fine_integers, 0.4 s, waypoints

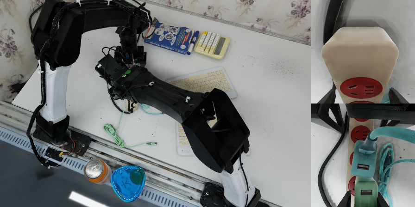R 241 132 69, 46 20 -86, 41 -91 1, 34. L 342 182 28, -17 -6 -98, 37 -93 -1, 69. Camera -82 -77 722, 41 15 -90, 35 -94 0
24107,13245,6883,-28711,-6229,-7793,3411,34171,18156,2797,30482,5923,-2838,6942

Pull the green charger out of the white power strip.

23920,12972,6440,-28849,-6278,-7546,0,34184,18076,2796,30493,5908,-2858,1060
